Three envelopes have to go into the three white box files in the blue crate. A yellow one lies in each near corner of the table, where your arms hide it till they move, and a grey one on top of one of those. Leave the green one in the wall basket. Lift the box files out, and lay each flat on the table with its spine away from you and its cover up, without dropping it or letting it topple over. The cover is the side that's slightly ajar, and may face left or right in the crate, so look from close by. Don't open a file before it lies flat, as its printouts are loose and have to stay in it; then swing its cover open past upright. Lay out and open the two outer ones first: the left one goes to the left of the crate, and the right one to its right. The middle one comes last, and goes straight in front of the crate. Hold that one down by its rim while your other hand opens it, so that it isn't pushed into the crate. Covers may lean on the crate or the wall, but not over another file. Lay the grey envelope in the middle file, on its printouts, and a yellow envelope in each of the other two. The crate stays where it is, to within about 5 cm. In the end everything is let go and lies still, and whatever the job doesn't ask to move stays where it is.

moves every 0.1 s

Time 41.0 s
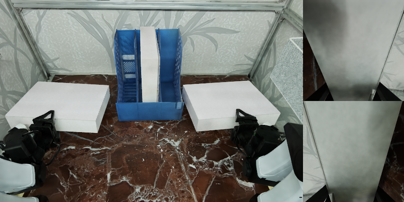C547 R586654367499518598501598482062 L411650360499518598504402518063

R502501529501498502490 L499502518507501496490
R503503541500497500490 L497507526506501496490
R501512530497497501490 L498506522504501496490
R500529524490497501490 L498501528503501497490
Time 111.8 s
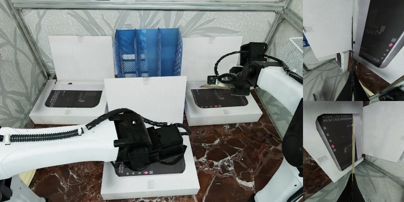C547 R584639394508577563506437577001 L488635327483574565514567427001

R490488524504487502500 L528494502501511498499
R491489525504488502500 L528494501501511498499
R493491522503490502500 L527494501501509498499
R493492517503491502500 L523494500501508498499
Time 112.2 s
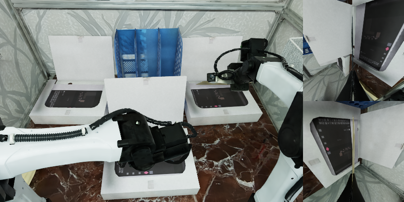C547 R582638399501577564499436577001 L493636328489574566507567426001

R494492515502492502500 L522494500501507498499
R494492514502493502500 L520495500501507498499
R495492515503493501500 L519494500501506498499
R495493514503494501500 L519494500501506498499
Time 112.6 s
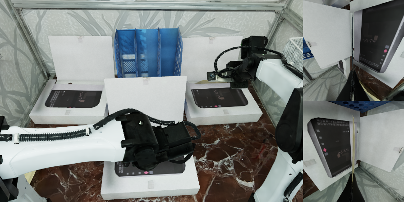C547 R581638402497577563495437577001 L496636328491575566503566425001

R495493512503495502500 L518494500501505498499
R496492510503496502500 L515494499502504498499
R497492509503497502500 L512494499502503498499
R497492508503497502500 L510494499502502497499
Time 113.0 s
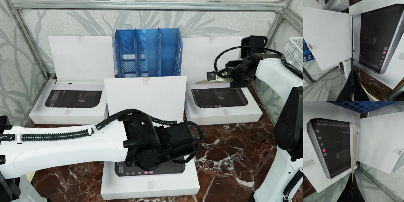C547 R581638403496577563494437577001 L498636328493575566502566425001

R497492508503498502500 L509494500502502498499
R497492508503498502500 L509494500502502498499
R498493507503499501500 L507494500
R499495504 L505495501
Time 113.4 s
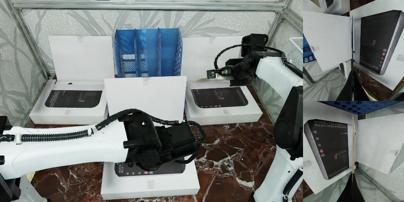C547 R581637404494576564493435576001 L500635327496575566501566425001

R499498502 L502497501
R500498502 L500499501
R500498502 L500499501
R500499502
